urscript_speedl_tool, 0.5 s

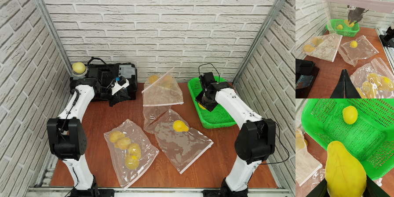R 314 726 552, 17 91 38, 72 15 -67, 53. L -102 649 532, 84 51 18, 23 -3 -97, 0. Camera 887, 0 77 63, 100 0 0

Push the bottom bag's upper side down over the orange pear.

speedl(in_tool([0.070, 0.081, 0.031, 0.02, 0.05, -0.16]), a=5) # right
rq_move(126) # right
speedl(in_tool([0.047, -0.044, 0.082, 0.01, 0.00, -0.01]), a=5) # left
rq_move(255) # left
